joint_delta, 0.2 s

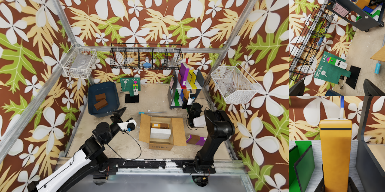R joints 0 107 35 65 -1 0, 470 -298 117, 99 2 -15, 2 -100 0, 27. L joints -42 28 27 -4 -10 58, 223 142 278, 84 -53 -9, -34 -39 -85, 80. Camera -130 44 880, 63 0 -77, 1 -100 1

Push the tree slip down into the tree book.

R501494495494500500522 L500500500500500500501
